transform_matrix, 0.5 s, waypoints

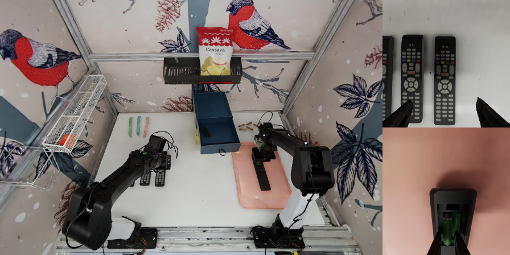R 349 -301 37, 4 1 -100, 2 -100 -1, 18. L 307 218 106, 45 1 -89, 0 -100 -1, 80. Camera -116 53 880, 64 1 -77, 0 -100 -1
right matrix: 0.999 0.019 0.037 0.349 0.018 -1.000 0.008 -0.301 0.037 -0.007 -0.999 0.037; gripper: 0.018
left matrix: 0.891 0.002 0.454 0.307 -0.001 -1.000 0.006 0.218 0.454 -0.006 -0.891 0.106; gripper: 0.080

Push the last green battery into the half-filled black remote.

right matrix: 0.999 0.021 0.031 0.348 0.021 -1.000 0.012 -0.301 0.031 -0.011 -0.999 0.056; gripper: 0.015
left matrix: 0.890 0.002 0.455 0.307 -0.001 -1.000 0.006 0.218 0.455 -0.006 -0.890 0.106
